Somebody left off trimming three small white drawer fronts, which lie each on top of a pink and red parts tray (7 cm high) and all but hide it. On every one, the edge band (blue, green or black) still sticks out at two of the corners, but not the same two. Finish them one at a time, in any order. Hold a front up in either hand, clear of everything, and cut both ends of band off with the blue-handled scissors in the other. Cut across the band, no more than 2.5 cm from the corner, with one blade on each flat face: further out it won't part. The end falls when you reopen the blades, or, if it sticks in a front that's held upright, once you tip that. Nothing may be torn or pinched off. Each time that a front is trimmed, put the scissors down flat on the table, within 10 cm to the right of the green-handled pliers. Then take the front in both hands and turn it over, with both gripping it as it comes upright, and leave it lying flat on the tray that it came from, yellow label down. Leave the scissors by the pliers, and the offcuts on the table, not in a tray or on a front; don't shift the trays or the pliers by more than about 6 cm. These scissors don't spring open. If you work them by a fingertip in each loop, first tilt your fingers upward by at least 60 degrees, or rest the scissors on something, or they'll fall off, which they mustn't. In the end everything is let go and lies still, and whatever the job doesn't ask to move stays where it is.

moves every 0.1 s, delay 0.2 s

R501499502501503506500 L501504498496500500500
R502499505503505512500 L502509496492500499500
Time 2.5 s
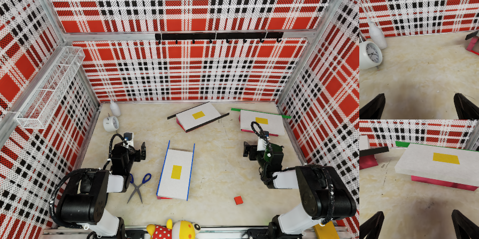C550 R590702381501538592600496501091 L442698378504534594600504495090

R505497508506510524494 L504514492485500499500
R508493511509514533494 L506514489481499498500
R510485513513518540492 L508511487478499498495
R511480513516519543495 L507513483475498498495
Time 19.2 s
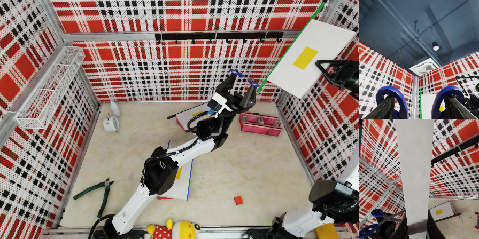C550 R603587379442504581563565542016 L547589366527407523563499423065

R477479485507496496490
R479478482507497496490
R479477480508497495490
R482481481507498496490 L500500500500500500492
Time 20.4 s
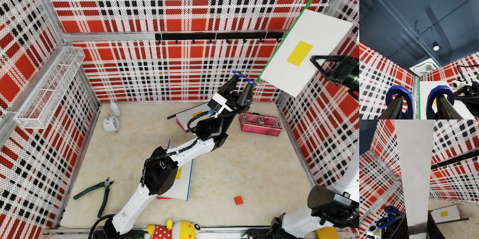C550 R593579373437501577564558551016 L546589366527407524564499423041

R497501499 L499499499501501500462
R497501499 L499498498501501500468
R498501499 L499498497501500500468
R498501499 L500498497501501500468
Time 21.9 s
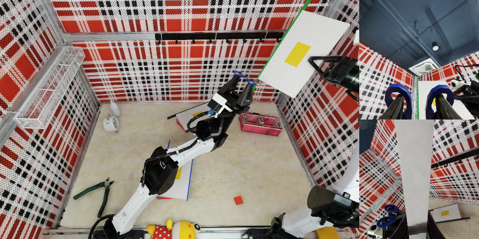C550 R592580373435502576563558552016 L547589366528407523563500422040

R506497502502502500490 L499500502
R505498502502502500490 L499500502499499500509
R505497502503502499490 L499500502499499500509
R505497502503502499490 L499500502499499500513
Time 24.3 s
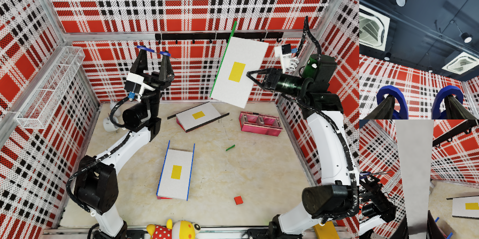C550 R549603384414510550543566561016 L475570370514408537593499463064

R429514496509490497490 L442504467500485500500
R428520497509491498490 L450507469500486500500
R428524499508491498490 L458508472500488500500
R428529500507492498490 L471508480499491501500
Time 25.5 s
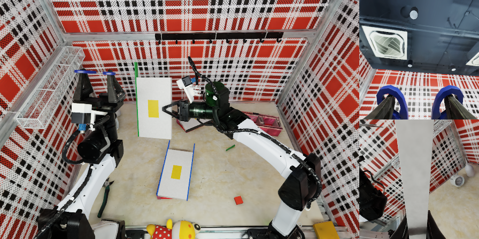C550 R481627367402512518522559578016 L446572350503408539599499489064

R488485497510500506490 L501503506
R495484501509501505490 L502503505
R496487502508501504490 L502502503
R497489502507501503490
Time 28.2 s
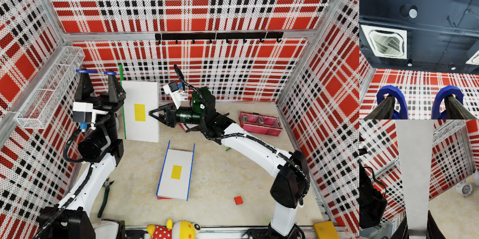C550 R472627364402506516517551584016 L446573352504408540599500490064

R498477483503497504490
R501478487503498503490 L499500500500500500492
R504476489504499504490 L499500500500500500492
R505479491503499503490 L500500500500500500489
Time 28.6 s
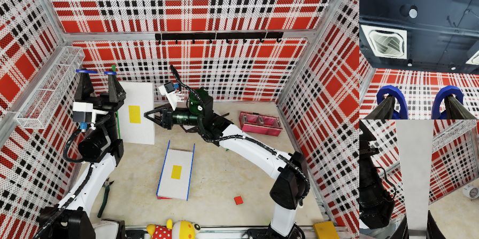C550 R468623359401504513513550586016 L446573352504408540599500490063

R505483491502499502490 L500500501500500500493
R505483491502499502490 L500500501499500500488
R505484491502499502490 L500500501499500500491
R505485492502499502490 L500500501499501500486
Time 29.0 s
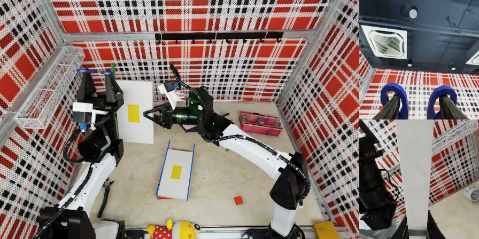C550 R468622359401503513512549586016 L446573352504408540599500490047

R505485491502499502490 L501500501499501500490
R505485491502499502490 L502500501499501500462
R505485491502499502490 L502500501499501500466
R503488490502498502490 L507500500499504502476
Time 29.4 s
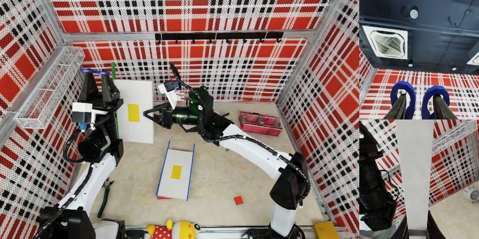C550 R469621359401503514513549586016 L445573352502408540600499492029

R501490491503497502490 L505501501499503502477
R500490492503497502490 L505501502499502502477
R500491493503498502490 L505501503
R499492493502498502490 L504502503
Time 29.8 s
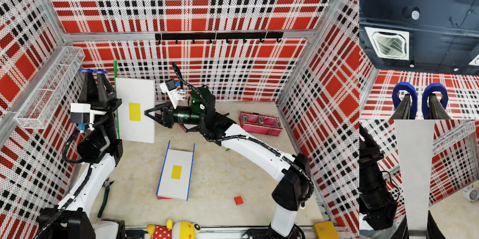C550 R470620359401503514514550586016 L444572351501408539600498492023

R499493494502498502490 L504502503
R499493494502498502490 L504502503
R499493495502498502490 L504502504
R499494495502498502490 L504502504
R499494495502498502490 L503502504499502501514
R499494495502498502490 L503502504498501501514
R499495496502498502490 L503502505498501501516
R501503506 L494499499501497498500
R501512515498504498490 L492498497502497497505
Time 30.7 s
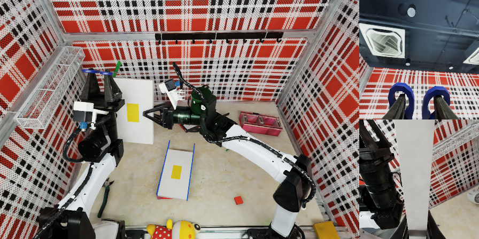C550 R469616354400500510508547588016 L447573352506409541599501487037

R500518519496506496490 L490497494503495496500
R500522521494507495490 L488494490504495496508
R500522520494507494490 L489494489504495496506
R499522518494506494490 L491494489504496497512
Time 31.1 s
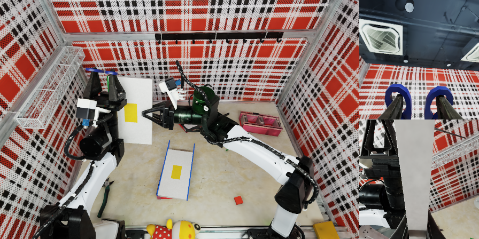C550 R469612351400495505503543590016 L448575355508410544599502485045

R499522516494505495490 L493494490504497498509
R498521514495504495490 L495495491503498499512
R497519511496502496490 L497497494502498500508
R497522512495501496490 L498498497501499500505
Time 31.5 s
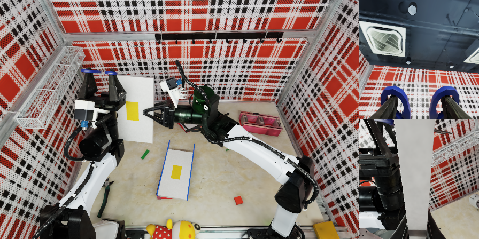C550 R470614354401497510508545589016 L447574353505409542599500487058

R498523514496501496490
R500525518496502496490 L500501503
R501527520495502496490 L501502503
R500526518495502496490 L501502503
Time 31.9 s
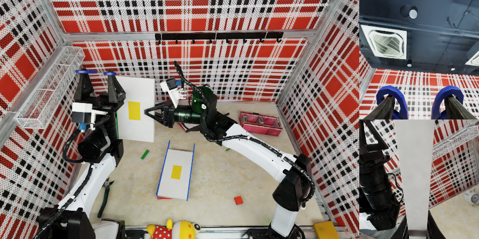C550 R470618358401501513512548587016 L446573351504408540599499489064

R500525514496501496490 L501502503
R498519507496500497490 L501502503
R497514501497498498490 L501502503
R497510498498498499490 L501501503
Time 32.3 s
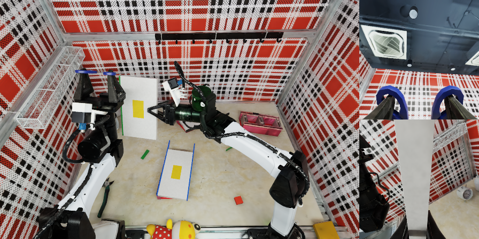C550 R471623364402504517517550585016 L446573351504408540599499489064

R497510498 L501501503
R497510498 L501501503
R497510498498498499490 L500501502
R497510498
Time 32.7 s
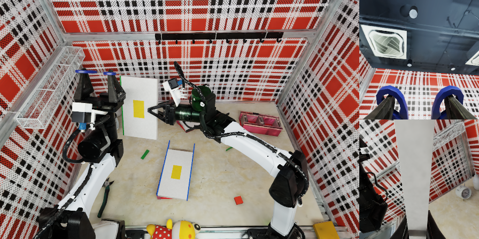C550 R471624365402505518518550585016 L446573351504408540599499489064

R497509499
R498508498
R498505498
R499501497
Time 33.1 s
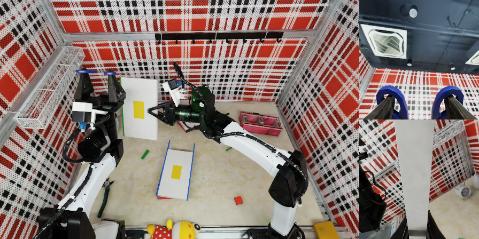C550 R471625365402506518518551584016 L446573352504409540599499489064

R499498498
R500497498
R500497499
R500497499
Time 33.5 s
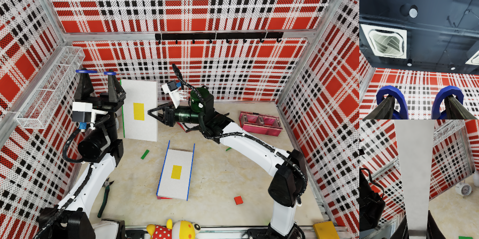C550 R471627365402507517518551584016 L446573352504409540599499489064

R500497499
R500497500
R501497500
R501498500
hold
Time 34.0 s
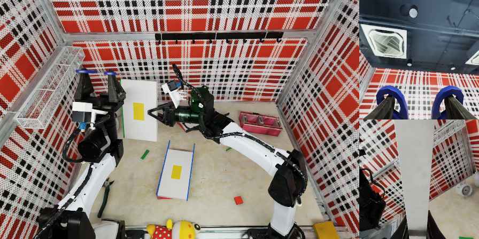C550 R471627365402506517518551584016 L446573352504409540599499489064

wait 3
R504502502498499501490 L500500500500500500460
R507504504496499501490 L500500500500500500460
R513509507492498502490 L501500500500500500460
R519511511489498502490 L501500500500500500475
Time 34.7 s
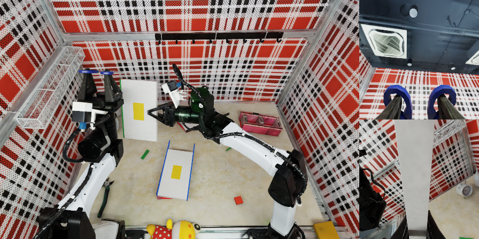C550 R471627365402506516517552584016 L446573352504409540599499489036

R524512513487498503490 L501500500500500500480
R525510511486497503490 L501500500500500500481
R524507508486496504490 L501507504495500501481
R523504505487495504490 L501513507490499502490
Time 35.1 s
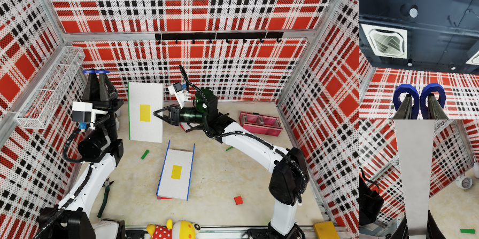C550 R476634369401507515516562577016 L446573352504409541599499489020

R523504503487495505490 L500528514481499504490
R523505503487495504490 L499536515475498506490
R523507503487496504490 L498544517471498507490
R524506503487496503490 L500550520469498508490
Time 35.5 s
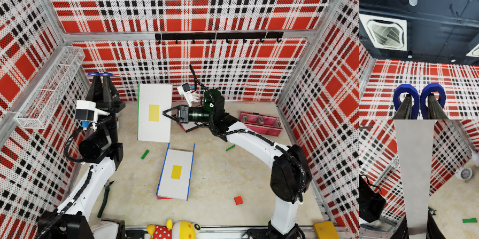C550 R483639373401507512513573567016 L446579356505415552599499490020

R524507503487496503490 L502557523467499509490
R524508504486496503490 L502563524466499509490
R524509503486496503490 L501567521466499509490
R524511503486496502490 L501568517466499509490
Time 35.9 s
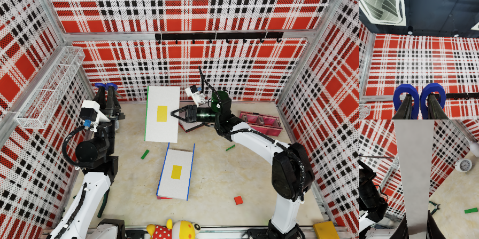C550 R491643376401505509509582556016 L444595361507436576600502492020

R524514503485496502490 L500568512467500509490
R524515504485496501490 L499568508467500509490
R524518504484496501490 L498569504468500508490
R523520505483496500490 L498569501468501508490
